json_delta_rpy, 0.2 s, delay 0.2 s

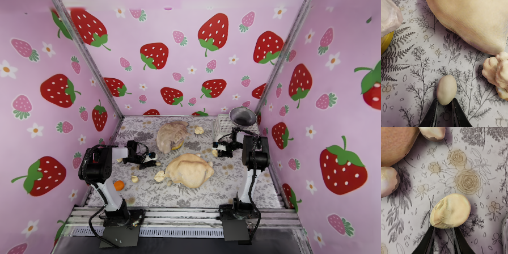R 350 -265 17, 6 53 -84, 99 -11 0, 24. L 305 181 14, 5 -72 -69, -100 -2 -5, 19. Camera -133 -60 899, 64 -1 -77, -4 -100 -2

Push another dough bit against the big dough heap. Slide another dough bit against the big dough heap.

{"right": {"position": {"x": -4.8, "y": 18.8, "z": 1.2}, "rotation": {"roll": -1.2, "pitch": -0.5, "yaw": 5.8}}, "left": {"position": {"x": -8.2, "y": -22.8, "z": -1.3}, "rotation": {"roll": -0.5, "pitch": -0.2, "yaw": -5.9}, "grip": 0.19}}
